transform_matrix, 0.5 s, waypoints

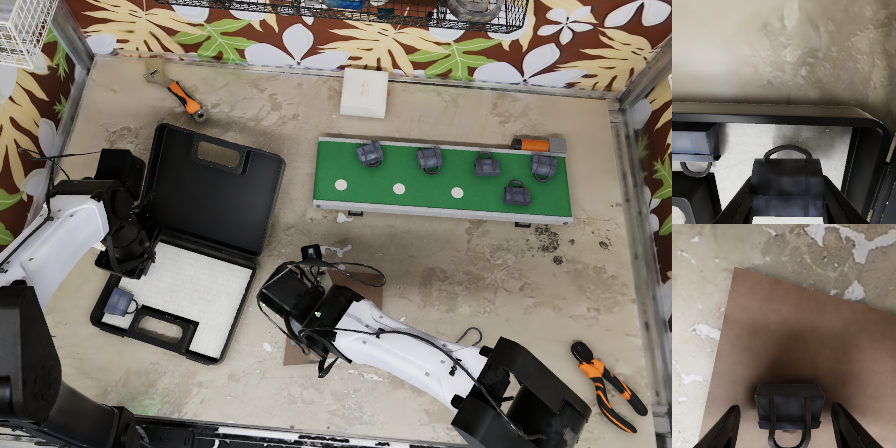R 231 23 29, 27 6 -96, 27 -96 2, 65. L 296 341 46, -2 10 -99, 98 -20 -4, 45. Camera 62 -3 875, 37 2 -93, 8 -100 1
right matrix: 0.925 0.270 0.266 0.231 0.264 -0.963 0.059 0.023 0.272 0.015 -0.962 0.029; gripper: 0.065
left matrix: 0.207 0.978 -0.024 0.296 0.974 -0.204 0.098 0.341 0.091 -0.043 -0.995 0.046; gripper: 0.045

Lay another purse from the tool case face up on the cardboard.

right matrix: 0.928 0.261 0.267 0.234 0.254 -0.965 0.061 0.022 0.274 0.011 -0.962 0.025; gripper: 0.066
left matrix: 0.204 0.979 0.009 0.301 0.975 -0.204 0.093 0.341 0.093 -0.010 -0.996 0.064; gripper: 0.034
